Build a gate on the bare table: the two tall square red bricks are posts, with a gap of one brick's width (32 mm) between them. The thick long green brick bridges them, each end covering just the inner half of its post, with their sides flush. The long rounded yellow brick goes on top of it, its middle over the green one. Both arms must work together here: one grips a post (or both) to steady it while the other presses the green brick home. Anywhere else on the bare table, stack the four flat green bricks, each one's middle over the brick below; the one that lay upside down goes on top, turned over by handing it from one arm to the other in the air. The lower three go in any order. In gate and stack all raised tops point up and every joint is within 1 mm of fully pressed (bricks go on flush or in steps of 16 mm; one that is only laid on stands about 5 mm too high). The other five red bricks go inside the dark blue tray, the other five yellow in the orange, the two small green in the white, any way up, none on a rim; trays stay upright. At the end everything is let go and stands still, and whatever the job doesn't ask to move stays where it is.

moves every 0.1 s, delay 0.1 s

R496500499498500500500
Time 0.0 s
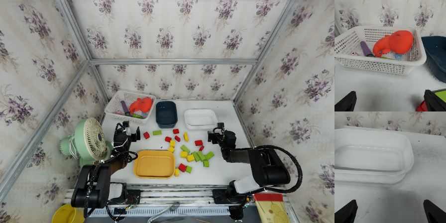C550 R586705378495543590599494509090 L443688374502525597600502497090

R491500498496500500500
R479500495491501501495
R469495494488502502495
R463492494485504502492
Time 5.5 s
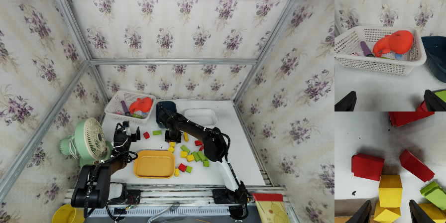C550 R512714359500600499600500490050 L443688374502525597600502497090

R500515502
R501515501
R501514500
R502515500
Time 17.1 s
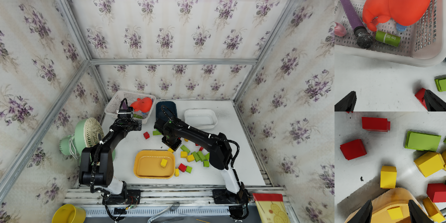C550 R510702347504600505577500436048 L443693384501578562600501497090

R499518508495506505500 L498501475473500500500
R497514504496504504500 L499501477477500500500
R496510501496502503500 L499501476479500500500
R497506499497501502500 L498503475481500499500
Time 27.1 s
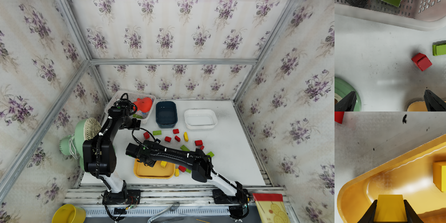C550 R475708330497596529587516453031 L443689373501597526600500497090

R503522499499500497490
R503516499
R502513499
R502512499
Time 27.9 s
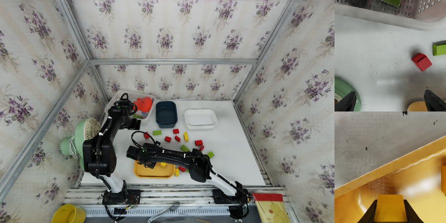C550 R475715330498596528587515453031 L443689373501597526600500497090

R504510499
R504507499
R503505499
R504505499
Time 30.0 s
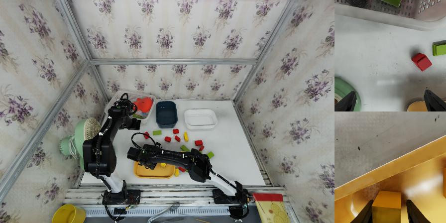C550 R476718329501596528587513453042 L443689373501597526600500497090

R501473497
R505457503501500501500
R510445507503499500500
R521438523505498497500
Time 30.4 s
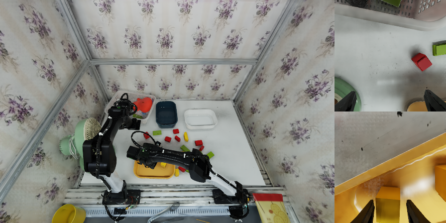C550 R476711329501596527588513453042 L443689373501597526600500497090

R531435537508496493500
R538448547509496491513
R541464548510496490513
R540481542508495488507
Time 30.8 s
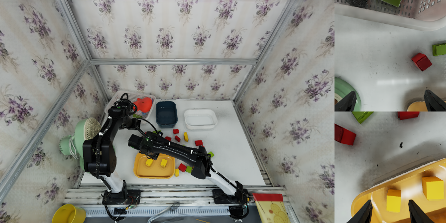C550 R483698341505594532588511454055 L443689373501597526600500497090

R528481529507495492500
R521483529508494495505
R522490531509494496505
R522495534510495496500
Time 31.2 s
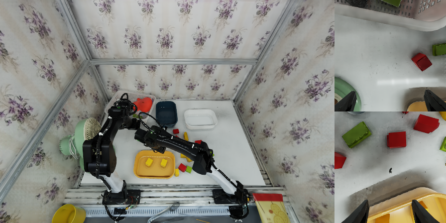C550 R492701349515593534591501458059 L443689373501597526600500497090

R516492533510496499500
R508490530511496501500
R505488525510496502500
R504487521509496502500
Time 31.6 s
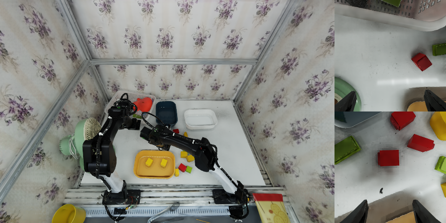C550 R498707356520590538592496460059 L443689373501597526600500497090

R503486520509497502500
R503484519508498503500
R503483517508498503500
R502480514507498503500
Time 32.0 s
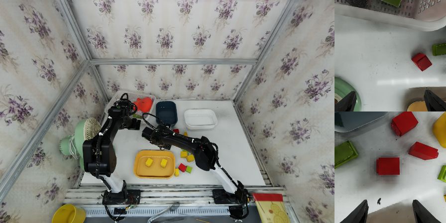C550 R500710359521589540592496462059 L443689373501597526600500497090

R502480513507498503500
R501480513507499503500
R503482513507499502500
R503482513507499502500
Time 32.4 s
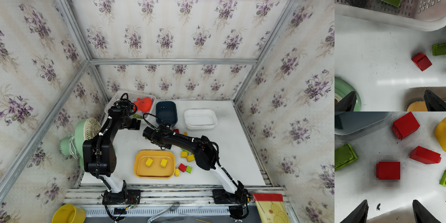C550 R501711360521589541593496463059 L443689373501597526600500497090

R503482511506499502500
R501481509506499503500
R500479508506499503500
R501479508505499503500
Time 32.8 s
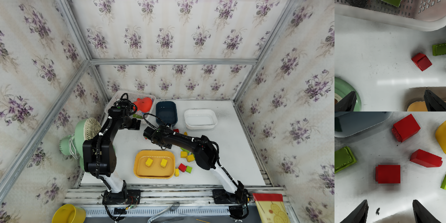C550 R501712361521588542593495463059 L443689373501597526600500497090

R500477508505500503500
R500477507505500503500
R500479507505500503500
R500485505504500502500
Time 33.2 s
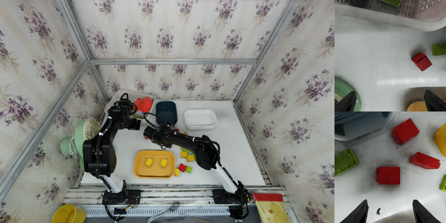C550 R501708362519587544593498463059 L443689373501597526600500497090

R500493503
hold
R500505500
R500505499
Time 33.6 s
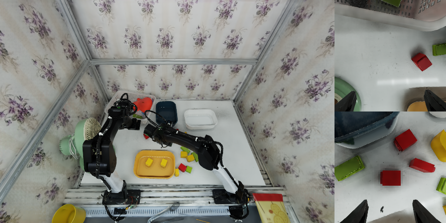C550 R501705363518586547593500463059 L443689373501597526600500497090

R500505499
R500505499
R500505499
R500505499
R500504499
R500504499
R500504499
R501512504
R503520509
R504528513
R505529515
R502525513
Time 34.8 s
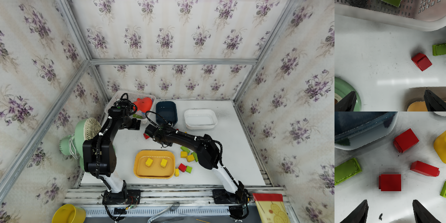C550 R503711366520587546593499462059 L443689373501597526600500497090

R500520511
R498515508
R499513506
R499513505
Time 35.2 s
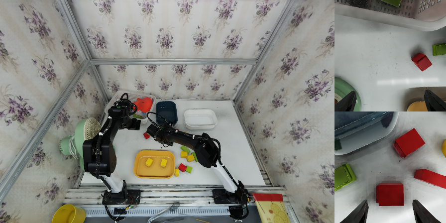C550 R504715369519586547593500462059 L443689373501597526600500497090

R501514504
R501514505
R501514504
R500512503
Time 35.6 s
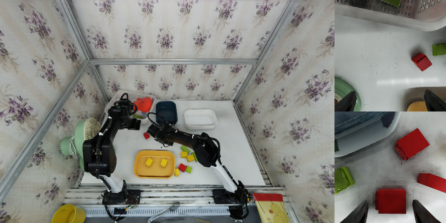C550 R504718371519586547593500463059 L443689373501597526600500497090

R500509501
R500507500
R500506500
R500506499
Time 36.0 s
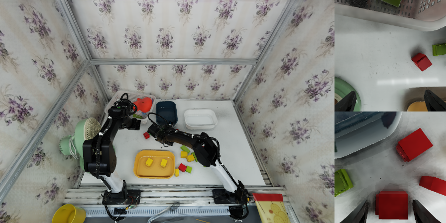C550 R504718371519586547593500463059 L443689373501597526600500497090

R500506499
R500506499
R500505499
R500503499
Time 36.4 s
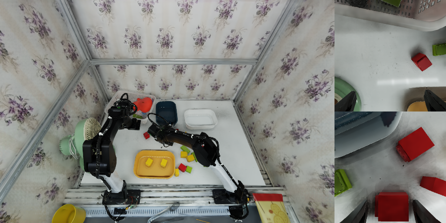C550 R504720371519586547593499463059 L443689373501597526600500497090

hold
hold
hold
hold
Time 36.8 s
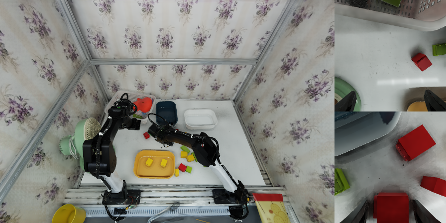C550 R504720371519587546593499463059 L443689373501597526600500497090

R500499500500500500460
R500499500500500500460
R500499500500500500460
R500499500500500500460
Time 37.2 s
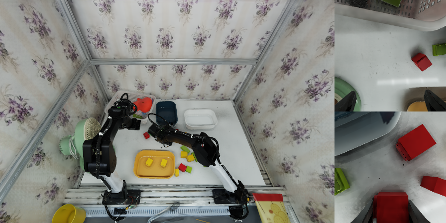C550 R504720371519587546593499463042 L443689373501597526600500497090

R500499500500500500460
R500495500
R499492500
R498479502502500501490
R497466504503499503490
R492445513508498508490
